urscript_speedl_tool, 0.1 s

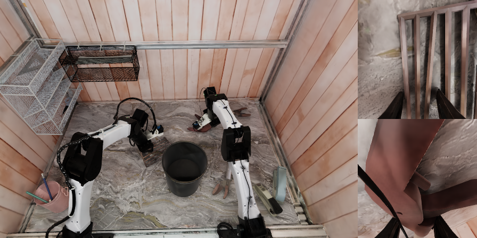R 177 862 687, 11 96 26, -45 -19 87, 45. L -163 869 534, 27 95 13, 50 -2 -87, 46. Camera 884, -1 77 64, 100 1 0

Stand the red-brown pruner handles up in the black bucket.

speedl(in_tool([-0.001, -0.004, 0.000, 0.02, -0.01, 0.00]), a=5) # right
rq_move(255) # right
speedl(in_tool([-0.039, -0.013, -0.119, 0.00, 0.00, 0.00]), a=5) # left
rq_move(128) # left
